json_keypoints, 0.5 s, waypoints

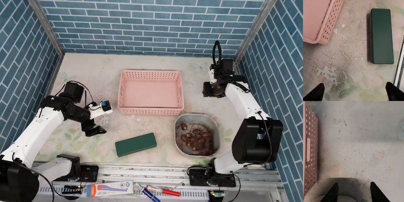R 374 -303 148, 45 2 -89, 4 -100 0, 47. L 193 191 140, 14 -52 -84, -95 -32 4, 91. Camera -143 -18 877, 53 -1 -85, 3 -100 2
{"right": {"points": [319.8, -305.7, 254.7, 372.4, -269.7, 147.6, 375.2, -337.0, 147.6]}, "left": {"points": [176.3, 253.4, 241.1, 140.5, 172.9, 142.4, 245.8, 209.0, 137.7]}}

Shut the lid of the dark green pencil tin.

{"right": {"points": [319.6, -305.7, 254.6, 372.4, -269.6, 147.6, 375.2, -337.0, 147.5]}, "left": {"points": [178.8, 253.4, 247.8, 144.0, 171.5, 149.7, 251.0, 205.9, 147.3]}}
